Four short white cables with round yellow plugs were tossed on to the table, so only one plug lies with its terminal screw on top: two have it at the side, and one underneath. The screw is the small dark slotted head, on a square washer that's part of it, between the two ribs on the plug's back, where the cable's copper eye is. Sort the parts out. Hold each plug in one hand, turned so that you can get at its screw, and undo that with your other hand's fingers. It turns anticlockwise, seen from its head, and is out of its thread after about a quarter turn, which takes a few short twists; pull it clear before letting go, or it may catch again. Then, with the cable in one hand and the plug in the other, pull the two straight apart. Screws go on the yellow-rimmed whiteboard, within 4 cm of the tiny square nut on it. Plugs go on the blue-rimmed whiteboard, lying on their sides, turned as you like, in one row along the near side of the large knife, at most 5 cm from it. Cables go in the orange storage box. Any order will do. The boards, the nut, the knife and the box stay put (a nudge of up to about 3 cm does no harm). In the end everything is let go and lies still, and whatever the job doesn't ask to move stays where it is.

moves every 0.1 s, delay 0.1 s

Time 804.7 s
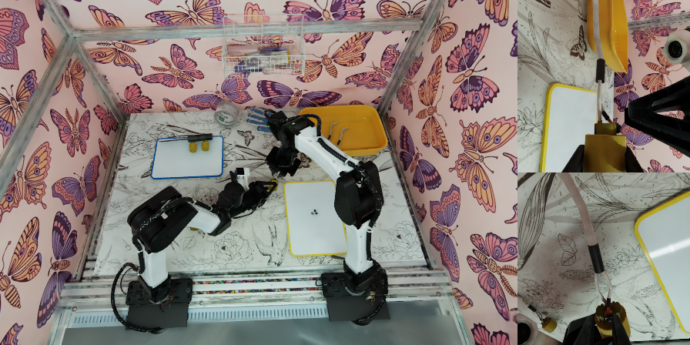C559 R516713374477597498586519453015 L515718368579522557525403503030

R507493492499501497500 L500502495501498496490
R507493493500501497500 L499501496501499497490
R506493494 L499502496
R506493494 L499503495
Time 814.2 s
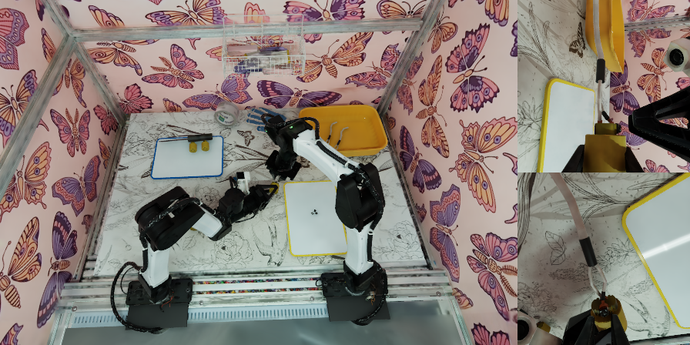C559 R517714371483598498586514451013 L516719366579519558522402503031

R499511500
R499508500
R499507499
R500507498
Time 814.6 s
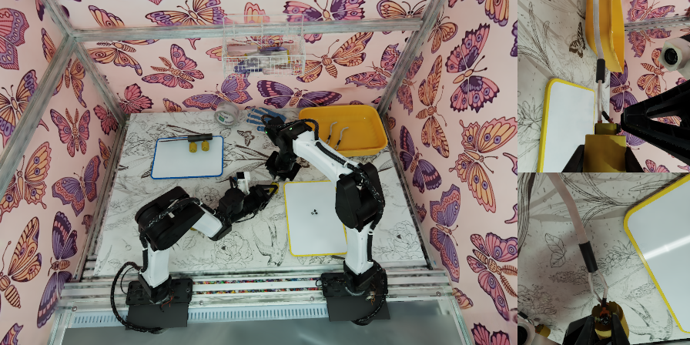C559 R516715372482598498586515451013 L516719366579519558522402503031

R500507498
R500507498
R500506498
R500504499
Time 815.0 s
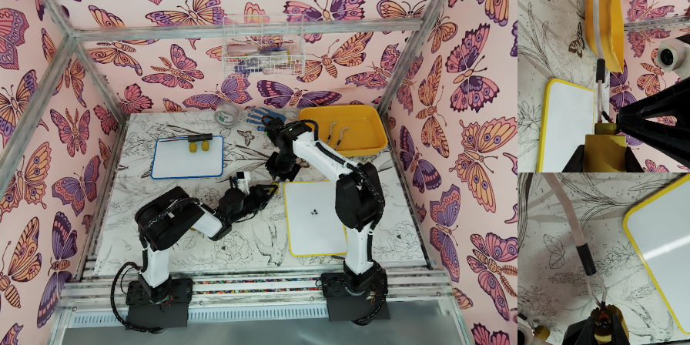C559 R517717372482598498585515450013 L516719366579519558522402503031

R500503499
R500501498
hold
hold
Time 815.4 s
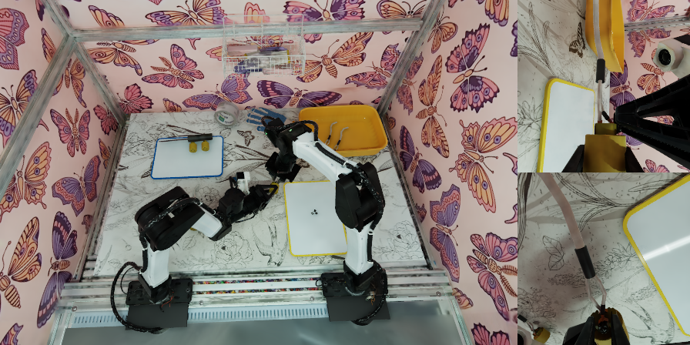C559 R517717372482598499585515450013 L516719366579519558522402503031

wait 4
R500500499499500500486
R501500499499500500486
R500500499500500500493
R500500499500500500493
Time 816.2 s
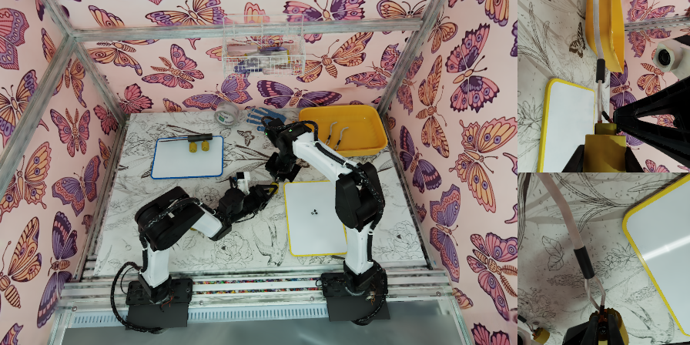C559 R517717372482598499585514450007 L516719366579519558522402503030

R500500499500500500494
R500500500501493500493
R499500500503486500494
R499500500504479500494
R499500500505475500494
R499500500505473500494
